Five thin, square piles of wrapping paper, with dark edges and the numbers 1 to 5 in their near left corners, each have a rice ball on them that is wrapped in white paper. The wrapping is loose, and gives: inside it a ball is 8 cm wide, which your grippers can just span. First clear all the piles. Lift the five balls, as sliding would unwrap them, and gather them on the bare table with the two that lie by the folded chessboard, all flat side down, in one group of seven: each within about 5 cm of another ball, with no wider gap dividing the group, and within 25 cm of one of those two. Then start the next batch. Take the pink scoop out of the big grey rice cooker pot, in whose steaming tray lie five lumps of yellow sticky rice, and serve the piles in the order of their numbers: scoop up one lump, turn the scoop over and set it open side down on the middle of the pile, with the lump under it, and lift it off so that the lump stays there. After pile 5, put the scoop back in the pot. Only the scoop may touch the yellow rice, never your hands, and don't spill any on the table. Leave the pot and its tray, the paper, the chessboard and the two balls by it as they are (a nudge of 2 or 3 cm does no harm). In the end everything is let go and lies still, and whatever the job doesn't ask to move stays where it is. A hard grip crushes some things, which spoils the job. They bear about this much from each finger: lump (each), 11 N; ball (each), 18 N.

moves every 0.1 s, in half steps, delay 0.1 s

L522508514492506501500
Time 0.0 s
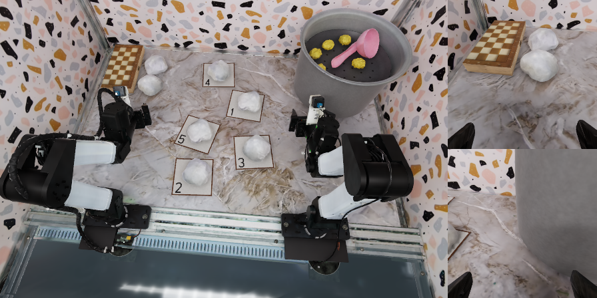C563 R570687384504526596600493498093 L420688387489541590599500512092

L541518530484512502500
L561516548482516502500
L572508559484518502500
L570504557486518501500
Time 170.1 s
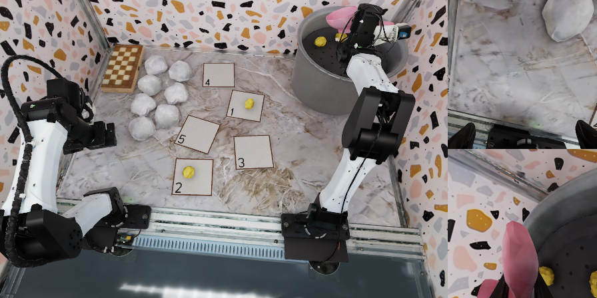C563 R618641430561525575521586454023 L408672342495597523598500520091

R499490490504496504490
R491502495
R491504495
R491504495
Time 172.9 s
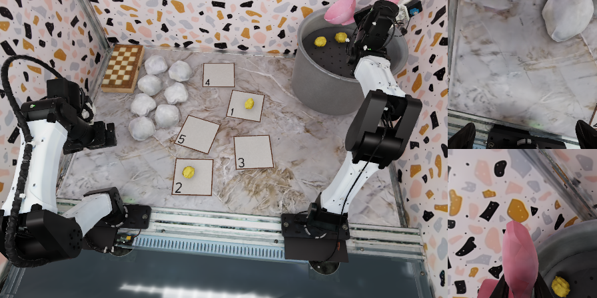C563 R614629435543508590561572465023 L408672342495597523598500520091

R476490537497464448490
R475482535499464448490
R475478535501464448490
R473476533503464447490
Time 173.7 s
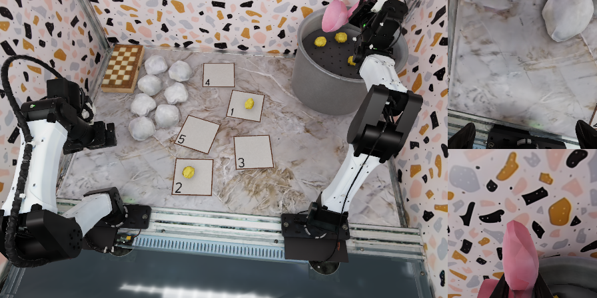C563 R606625442511498599594533490023 L408672342495597523598500520091

R470498523503464449490
R468500519503464449490
R468504517503464449490
R468510517501464450490
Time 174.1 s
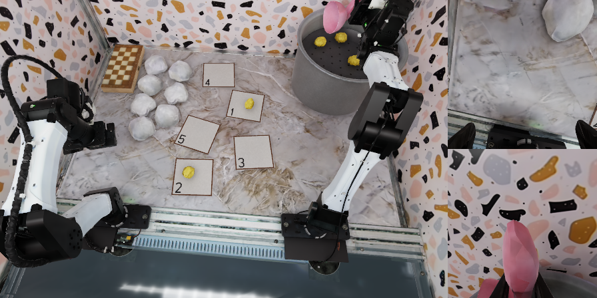C563 R601622445493494600599509507023 L408672342495597523598500520091

R467520515499464452490
R467526513499464452490
R467534511499466454490
R467538511499466454490
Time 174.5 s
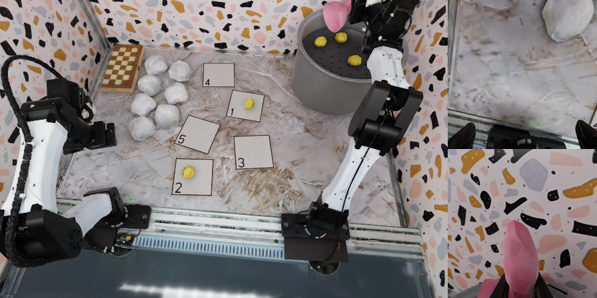C563 R596621446475494597596483523023 L408672342495597523598500520091

R467542511499466454490
R469542509499466456490
R479540506497474468490
R483542506495478474490
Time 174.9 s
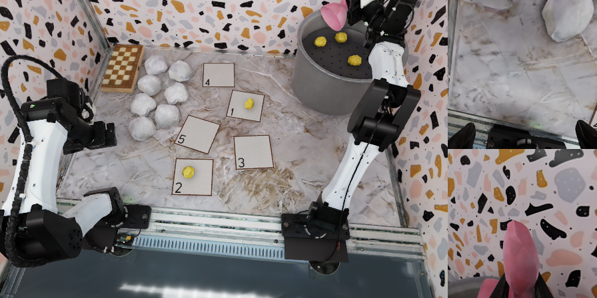C563 R590622447460498591584460536023 L408672342495597523598500520091

R486542505496482478490
R487542507496482480490
R489542507496484482490
R489536509496484484490
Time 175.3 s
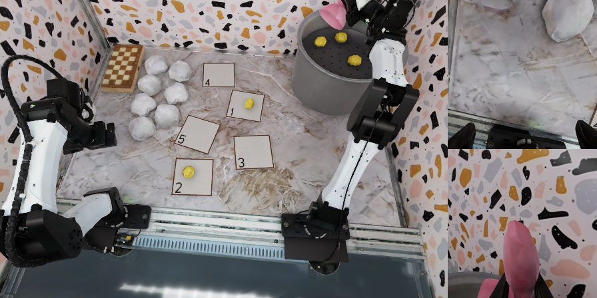C563 R587623447452501588575448542023 L408672342495597523598500520091

R487530511499484486490
R491528511497488490490
R495530509494492497490
R497532506490496501490
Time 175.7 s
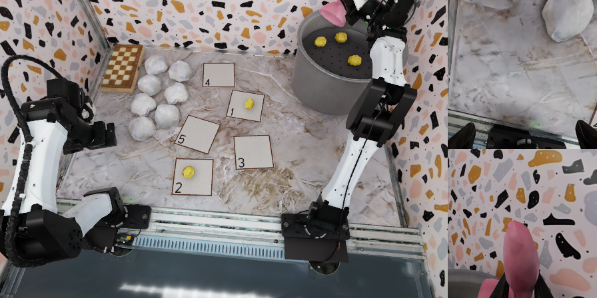C563 R586623448447502585568441544023 L408672342495597523598500520091

R499532508490496503490
R499530508490496503490
R499528508490496505490
R499526506490498505490
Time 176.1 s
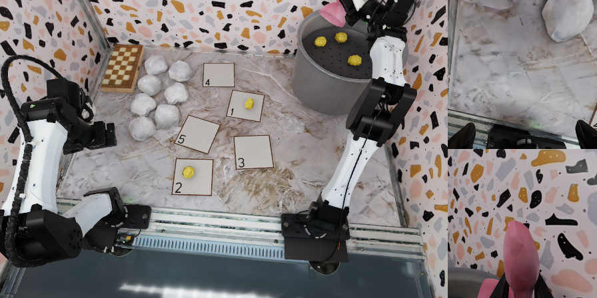C563 R585624448446503584567440545023 L408672342495597523598500520091

R500520504492500503490
R500508502
hold
hold
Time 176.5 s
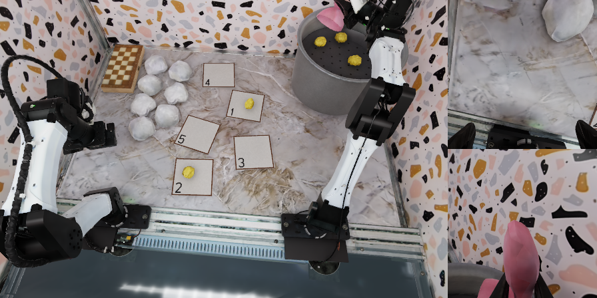C563 R585628448446506584567443548023 L408672342495597523598500520091

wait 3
R500514500504498498490
R500530502508496497490
R498556502504496498490
R498580502498496500490
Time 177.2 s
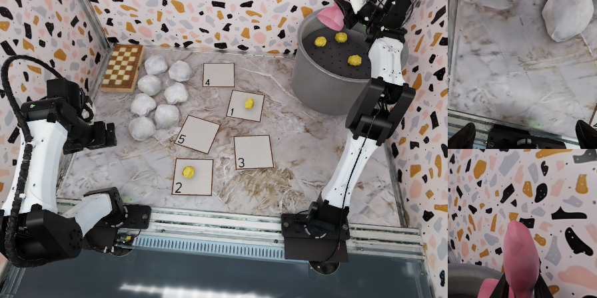C563 R585629448445505583567442547023 L408672342495597523598500520091

R500576502496498500490
R500564500496498500490
R488546483494498503490
R475534468490496505490
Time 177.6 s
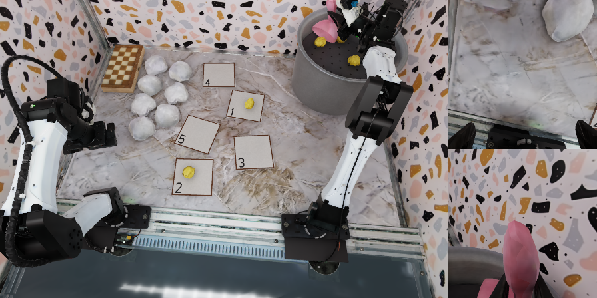C563 R585640449444507583567445550023 L408672342495597523598500520091

R476522460479494514490
R481522456462494526490
R494518464451498533490
R501516468446500540490
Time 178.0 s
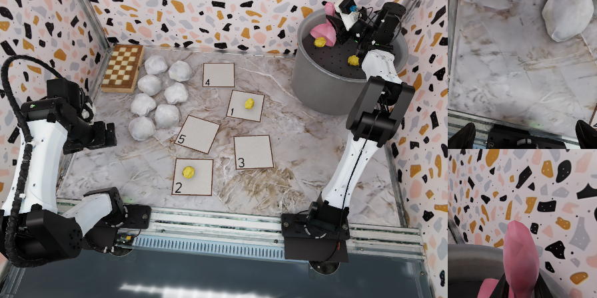C563 R583641446443508582567447552023 L408672342495597523598500520091

R512514477444506542490
R522514480446512544490
R528516483450520543490
R533516487456526541490
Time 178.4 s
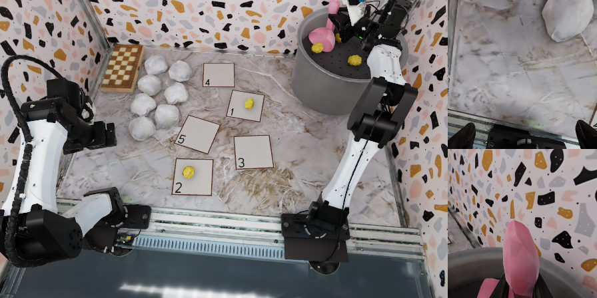C563 R585640444444514581575468557023 L408672342495597523598500520091

R537516484462536538490
R540516480463542536490
R539518472469548533490
R541518470473550529490
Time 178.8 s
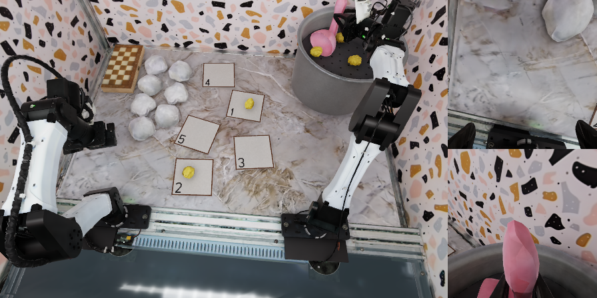C563 R590640444454517587587487549023 L408672342495597523598500520091

R541516466478554524490
R540516464482558520490
R532514459488558515490
R526514455491560511490
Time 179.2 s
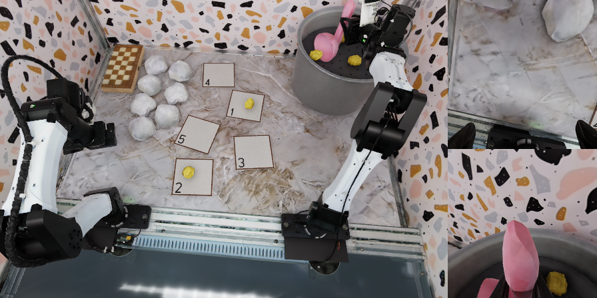C563 R596642439474521594596500527023 L408672342495597523598500520091

R497514454493550507490
R473514453492540505490
R458514460492524505490
R451516469492514505490
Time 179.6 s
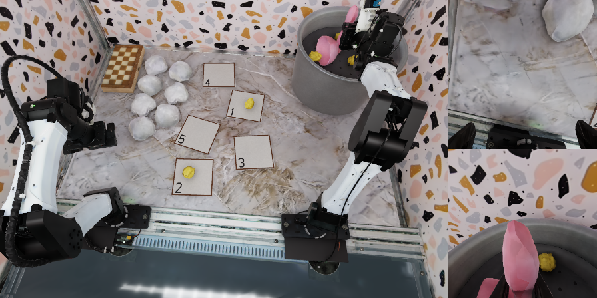C563 R596642433495523597600503504023 L408672342495597523598500520091

R462514478492508505490
R466514479492506505490
R466514479491502507490
R462514478491500509490
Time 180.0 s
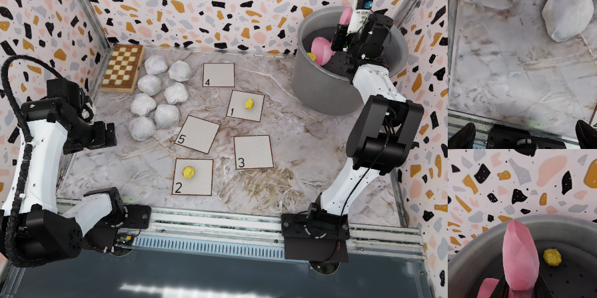C563 R592642432500524597600503499023 L408672342495597523598500520091

R464514480491498509490
R460502480493496509490
R456490480495494511490
R458490480495494511490
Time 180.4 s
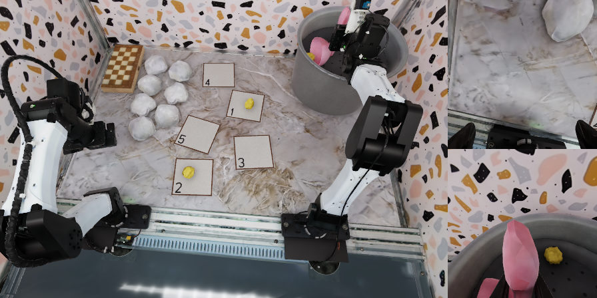C563 R591642432501524597600504497023 L408672342495597523598500520091

R462490480497494508490
R466488481497494508490
R470488483499494506490
R472488483499494506490
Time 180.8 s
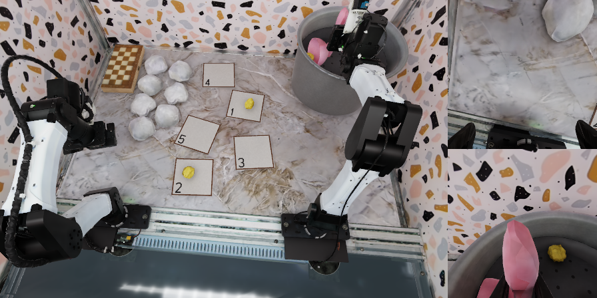C563 R589643431501526597600506498023 L408672342495597523598500520091

R470488483498494504490
R472488485500494504490
R479492490500494504490
R487496495
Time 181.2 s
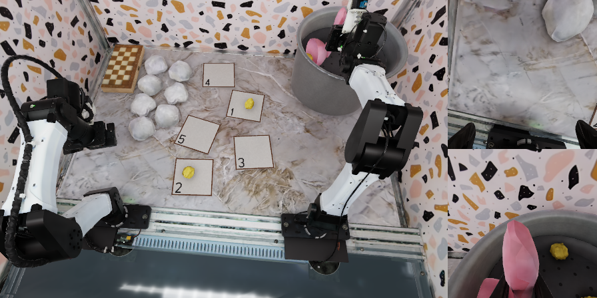C563 R587642429500527596600506499023 L408672342495597523598500520091

R494498501
R494496501
R494496501
R494496501
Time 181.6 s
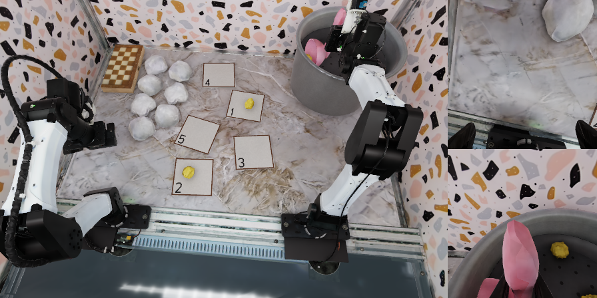C563 R586642429499528596600508499023 L408672342495597523598500520091

R496496500
R498494502
R498494502
R500492502
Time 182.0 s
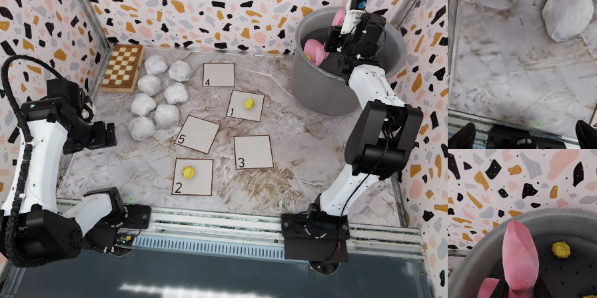C563 R585642429498528596600508500023 L408672342495597523598500520091

R502494502
R502494502
R494490499502498504490
R483486496503494508490
R487484495501494512490
R492482497501494514490
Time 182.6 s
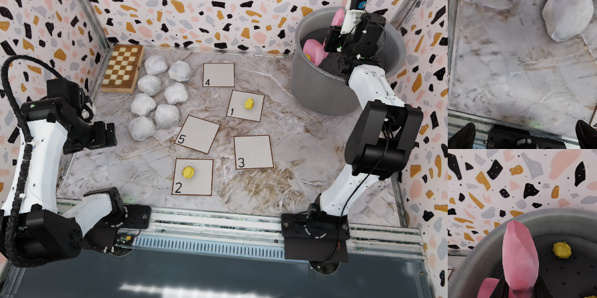C563 R585642429496527596600510501023 L408672342495597523598500520091

R498486498500496518490
R504488500500498520490
R512490501498500522490
R520492502498500522490
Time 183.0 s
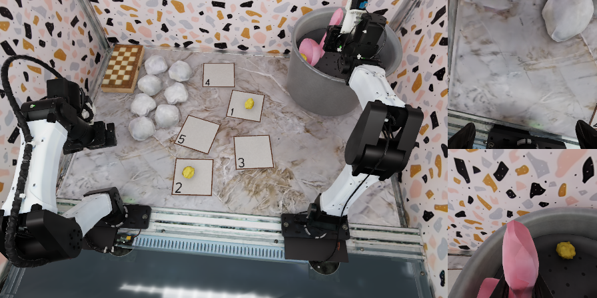C563 R583642429491527596598517504023 L408672342495597523598500520091

R529494505496502524490
R533496507496502524490
R531498511497502526490
R528504513497500526490
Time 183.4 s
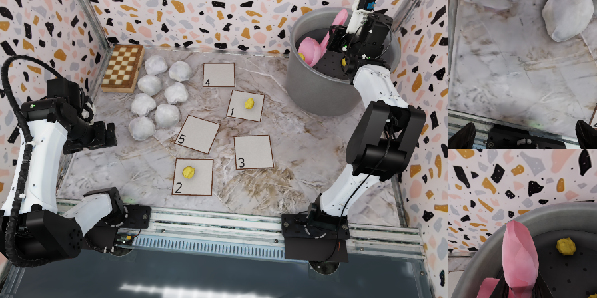C563 R585641428489528595596528503023 L408672342495597523598500520091

R528510515495500531490
R530512517495500533490
R532512517496500535490
R532510517496498537490
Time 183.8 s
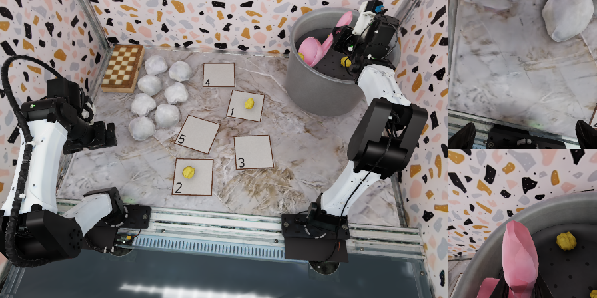C563 R588644428485529595592540502023 L408672342495597523598500520091

R534508517496498541490
R536506516497500545490
R542502516495500549490
R544496516495502551490
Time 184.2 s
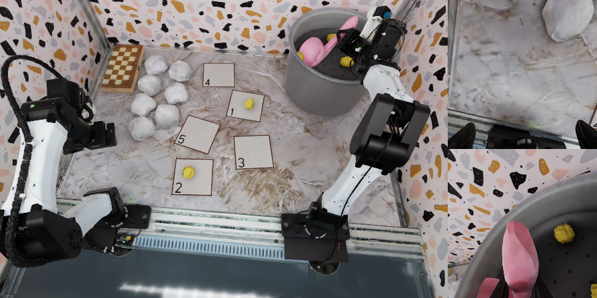C563 R592647429481530593583556499023 L408672342495597523598500520091

R548486515495502553490
R548482513496502555490
R554480513492504557490
R558482512490506557490
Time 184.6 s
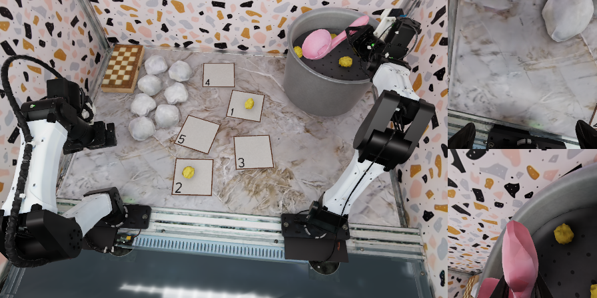C563 R598644430474525593566575498023 L408672342495597523598500520091

R570480513492508543490
R582484514493514531490
R580504512492516517490
R566520511491516509490
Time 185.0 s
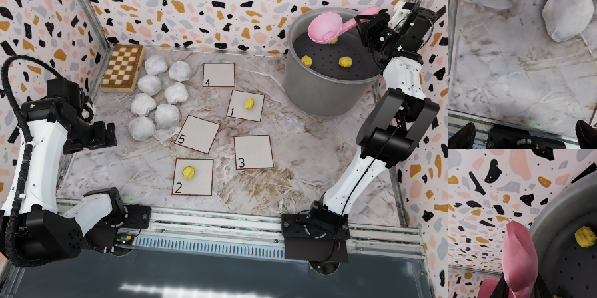C563 R602635431468518593547588500023 L408672342495597523598500520091

R547536511490512503490
R543540512490512501490
R543538512492512499490
R545536511492514497490
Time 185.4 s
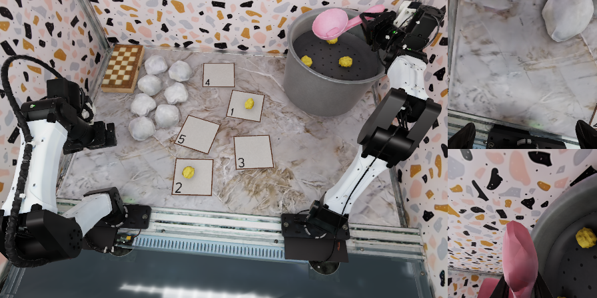C563 R603634431467517593543590499023 L408672342495597523598500520091

R543532510494514497490
R535520504495512494490
R520506502499508494490
R508496501501504494490
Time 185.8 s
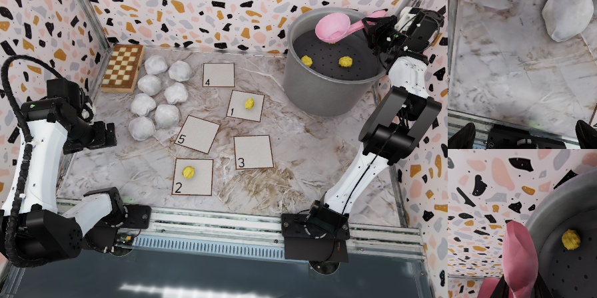C563 R608639432471521593543590493023 L408672342495597523598500520091

R502492502
R498494500
R498496500
hold
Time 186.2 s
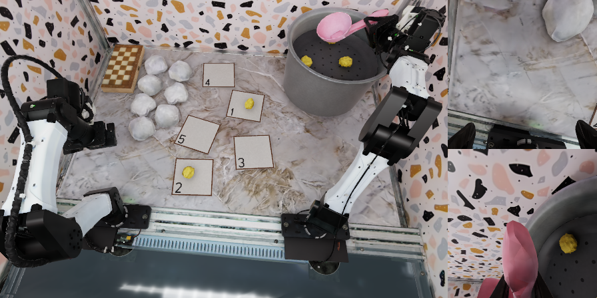C563 R609638432473521594545589493023 L408672342495597523598500520091

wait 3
R489496509501506492490
R482490518500514484490
R460480522504516476490
R430468525505514469490
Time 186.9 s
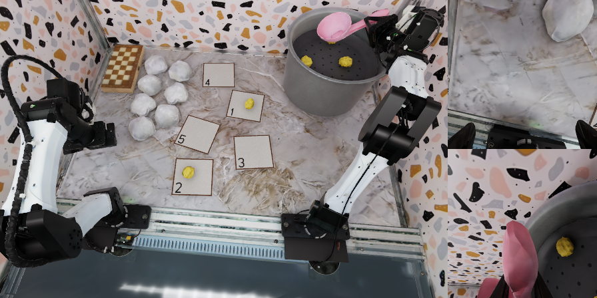C563 R609639434478523595548587490023 L408672342495597523598500520091

R422456522507512469490
R421444514509512469490
R426438508511514467490
R428436507511516467490
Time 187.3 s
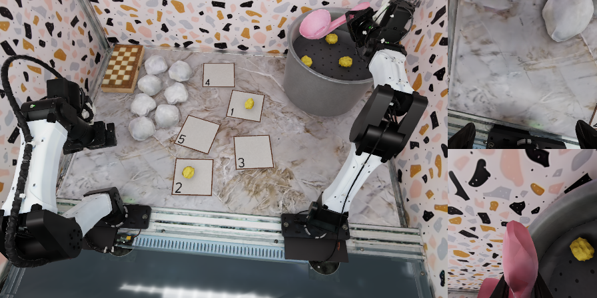C563 R595638439483525595559580490023 L408672342495597523598500520091

R448444501509514473490
R446446502509512473490
R444442502511514471490
R434436503515514466490
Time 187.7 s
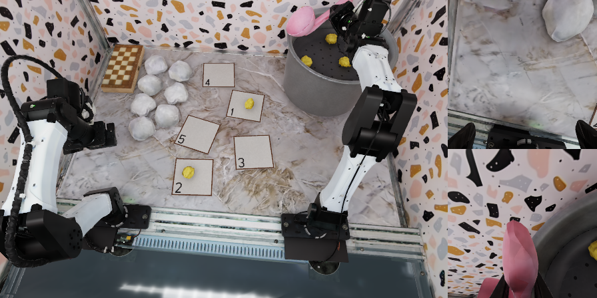C563 R584635442490525596569571489023 L408672342495597523598500520091

R441440498513510472490
R437446494513510471490
R441448494513512469490
R433448495514512464490
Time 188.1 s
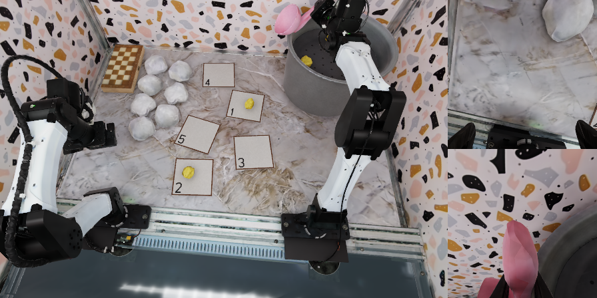C563 R573632444495524597578561489023 L408672342495597523598500520091

R421462496514512458490
R417478494511512453490
R447480495512514463490
R461500494510516461490
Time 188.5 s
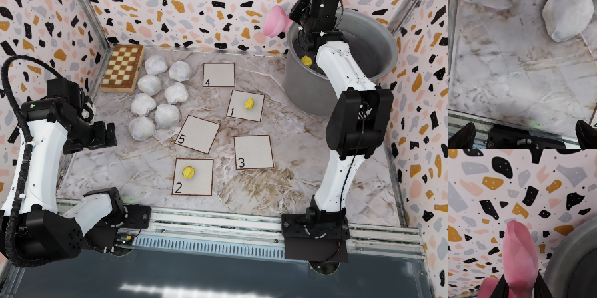C563 R558630444501521598589544489023 L408672342495597523598500520091

R465524496505518455490
R463548496501520450490
R455558495498518446490
R455568495496518446490
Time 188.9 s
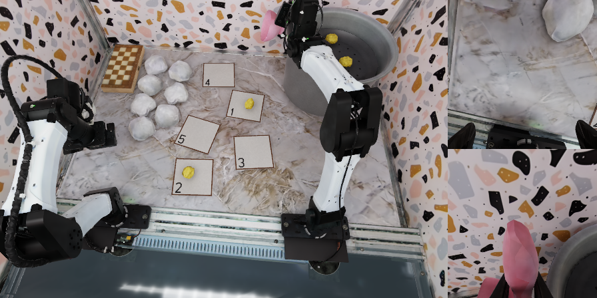C563 R551632444511518598596524485023 L408672342495597523598500520091

R467574493496520444490
R475572491496522444490
R478566486496522444490
R476562482498520446490
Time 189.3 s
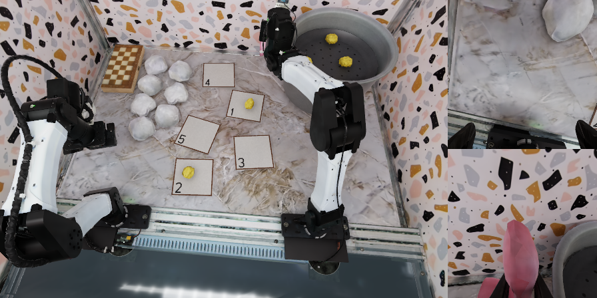C563 R543644443521518596598496479023 L408672342495597523598500520091

R476560480498520446490
R480564480497516454490
R484568482496512460490
R504560483497508474490
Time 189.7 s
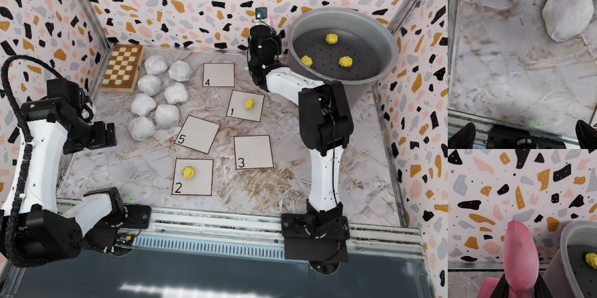C563 R538654440531514594592470475023 L408672342495597523598500520091

R523548486501504486490
R537534486501504494490
R543526488
R545514491
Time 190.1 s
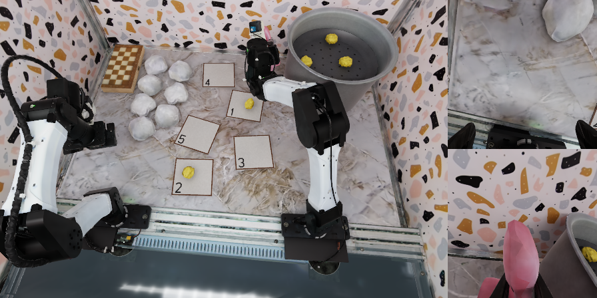C563 R540662438533514593588460475023 L408672342495597523598500520091

R542502494
R531490493506500503490
R525484491506498503490
R529482489506498503490
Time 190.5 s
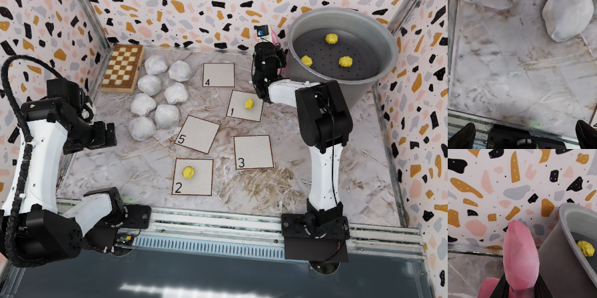C563 R546666438535515593587459474023 L408672342495597523598500520091

R537480488506500503490
R543474488508502503490
R547472487508504503490
R551472487508506501490
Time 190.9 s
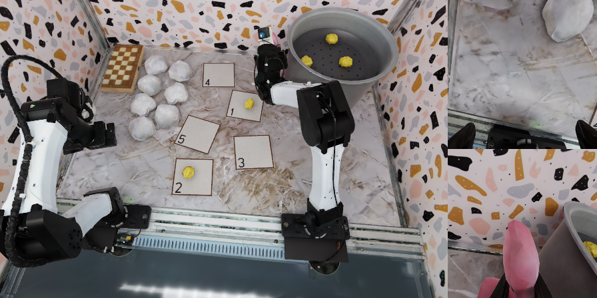C563 R546667438531516594589459478023 L408672342495597523598500520091

R553472487506508501490
R555472484506510501490
R553474485506512501490
R549474483506512499490
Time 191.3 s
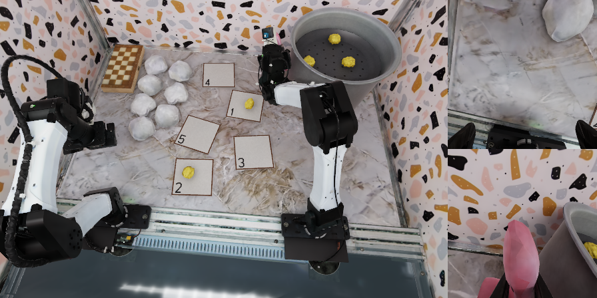C563 R549667438530515594589460478023 L408672342495597523598500520091

R543474486506510499490
R539474486506510499490
R537474486506510501490
R537476486506510499490
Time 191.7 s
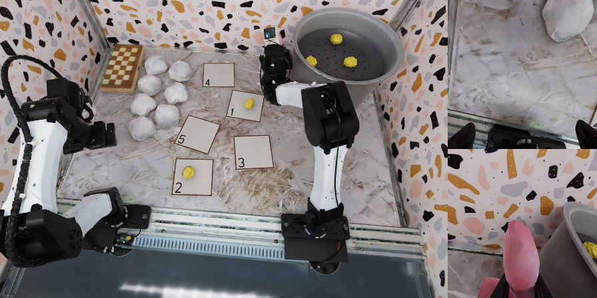C563 R550667437530515594589460478023 L408672342495597523598500520091

R537474486506510499490
R533476489506510499490
R525478493506510501490
R514482497504506502490
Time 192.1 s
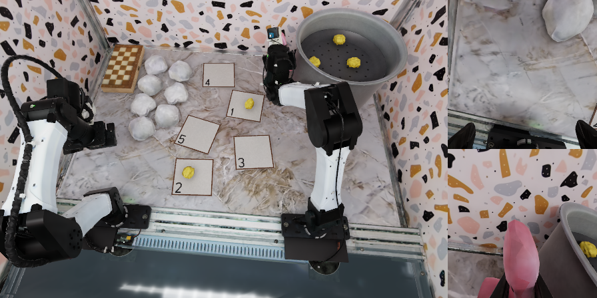C563 R553666436532515594588460476023 L408672342495597523598500520091

R504492498
R496498498
R494502499
R496502498
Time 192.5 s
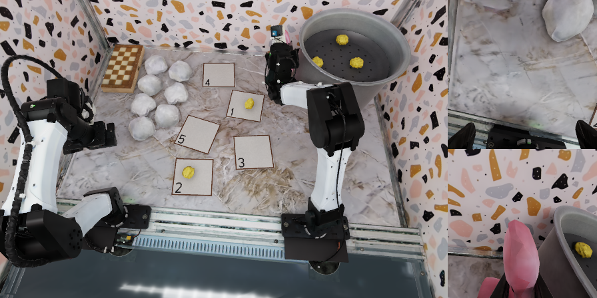C563 R555664436534513593588461473023 L408672342495597523598500520091

R496502498
R496502498
R496502498
R496502498
R496502498
R496502500
R496502500
R480500500496502498490
R464496502492502499490
R452482505490498503490
R439466512491492507490
R437436513496484517490
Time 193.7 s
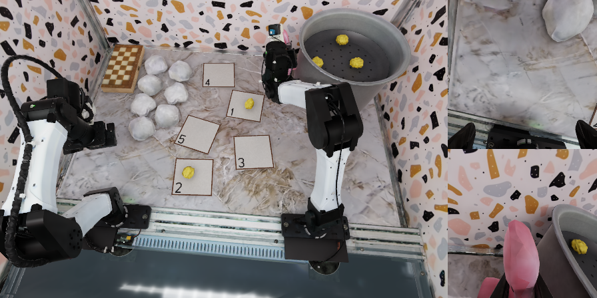C563 R554662435538515591586459471023 L408672342495597523598500520091

R443410512496478524490
R459386508499476530490
R467372507501472534490
R484374504500468534490
